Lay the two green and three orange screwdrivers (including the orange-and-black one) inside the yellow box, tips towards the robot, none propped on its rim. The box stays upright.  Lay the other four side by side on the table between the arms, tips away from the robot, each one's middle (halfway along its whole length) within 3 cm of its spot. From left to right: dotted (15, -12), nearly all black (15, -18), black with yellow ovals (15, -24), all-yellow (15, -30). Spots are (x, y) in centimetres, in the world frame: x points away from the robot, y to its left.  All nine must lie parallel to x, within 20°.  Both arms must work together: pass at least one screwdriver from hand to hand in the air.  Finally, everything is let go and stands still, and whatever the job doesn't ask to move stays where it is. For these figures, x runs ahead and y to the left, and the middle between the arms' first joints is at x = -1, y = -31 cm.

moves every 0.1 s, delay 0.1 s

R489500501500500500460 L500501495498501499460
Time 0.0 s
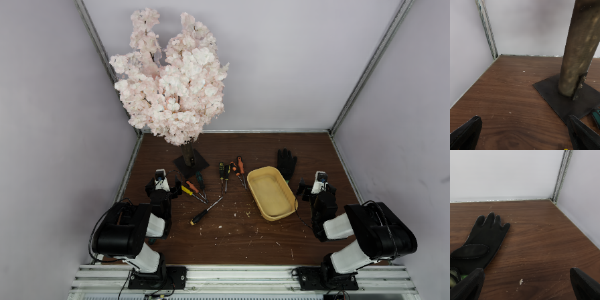C551 R597699369523524594597494478093 L432697371480519596598506519093

R478499501500500500460 L500503490495501499460
R468499502499500501467 L500504486489502498460
R466498504499501501487 L500506484483504496477
R468495506500503502494 L500513483476505495487
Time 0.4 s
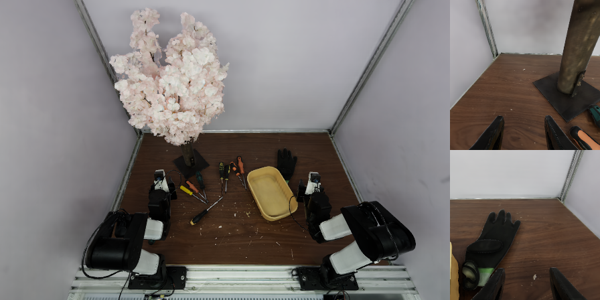C551 R589700368519525595598493482045 L432695369481522595598507518040

R469494506500504502500 L502519483471506495500
R469495505499504502500 L504525482467507495500
R469497504497504502500 L505529479465508495500
R469499504496503502500 L505528476465508495500
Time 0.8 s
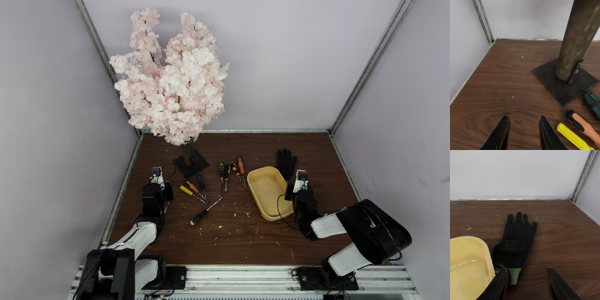C551 R576698370516526595599494485042 L431694365486542590599506513033

R469500504496502502500 L505524475466508495500
R468500503495501502500 L506519474467509497500
R467502503494501502500 L505515474468509497500
R465503503493500502500 L505514474468509498500
